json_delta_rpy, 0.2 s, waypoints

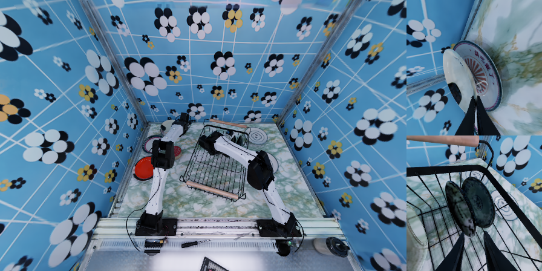R 394 -97 138, 46 -65 -60, -67 -70 24, 30. L 618 292 55, 52 49 -70, -51 -48 -72, 4. Camera -47 67 798, 64 1 -77, 1 -100 0

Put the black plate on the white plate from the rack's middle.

{"right": {"position": {"x": -0.3, "y": -3.4, "z": 3.0}, "rotation": {"roll": -1.6, "pitch": 0.0, "yaw": 0.3}}, "left": {"position": {"x": -1.9, "y": -2.4, "z": 4.3}, "rotation": {"roll": -0.3, "pitch": -0.3, "yaw": -0.1}, "grip": 0.00}}
